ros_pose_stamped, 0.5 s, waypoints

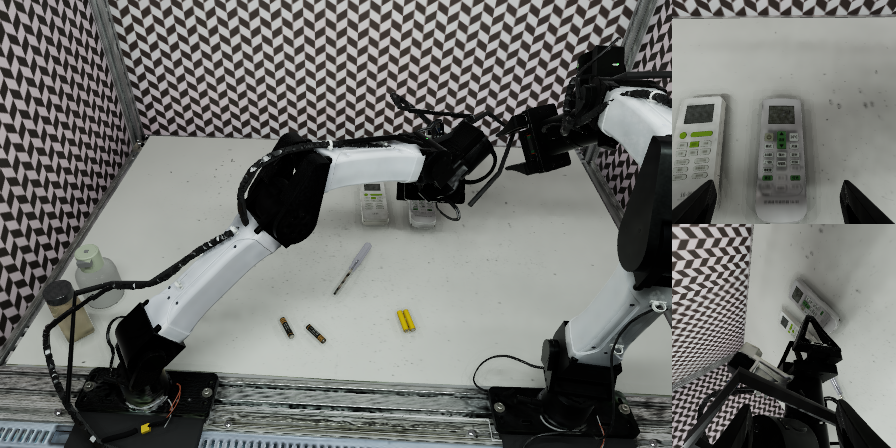R 360 -253 231, 58 46 -67, -60 -31 -74, 52. L 437 -137 91, 76 -1 -65, -2 -100 -1, 81. Camera -393 4 707, 75 4 -66, 5 -100 0
right_pose: {position: {x: 0.3595, y: -0.2531, z: 0.2313}, orientation: {x: -0.793, y: 0.451, z: -0.153, w: 0.379}}
right_gripper: {position: 0.0520}
left_pose: {position: {x: 0.4373, y: -0.1371, z: 0.0906}, orientation: {x: -0.909, y: 0.009, z: -0.418, w: 0.000}}
left_gripper: {position: 0.0814}

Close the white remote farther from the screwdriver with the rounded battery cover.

right_pose: {position: {x: 0.3595, y: -0.2531, z: 0.2314}, orientation: {x: -0.794, y: 0.451, z: -0.153, w: 0.379}}
right_gripper: {position: 0.0512}
left_pose: {position: {x: 0.4379, y: -0.1372, z: 0.0829}, orientation: {x: -0.911, y: 0.012, z: -0.413, w: 0.003}}
left_gripper: {position: 0.0829}
